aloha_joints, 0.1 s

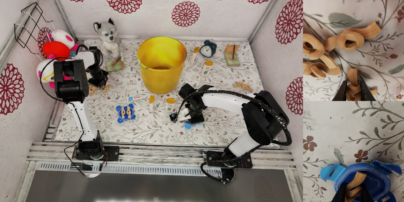R joints 41 92 50 -51 -1 -62, 184 -141 21, 0 -1 -100, 97 25 -1, 21. L joints 6 117 80 -54 0 -57, 367 349 18, 0 0 -100, 90 -44 0, 19. Camera -190 34 873, 49 3 -87, 5 -100 -1
[0.113, 2.034, 1.393, -0.943, 0.005, -1.000, 0.21, 0.712, 1.606, 0.871, -0.886, -0.011, -1.090, 0.23]

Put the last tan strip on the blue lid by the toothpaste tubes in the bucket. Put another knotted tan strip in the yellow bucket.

[0.112, 1.991, 1.478, -1.074, 0.006, -1.001, 0.12, 0.711, 1.544, 0.965, -1.043, -0.008, -1.090, 0.12]
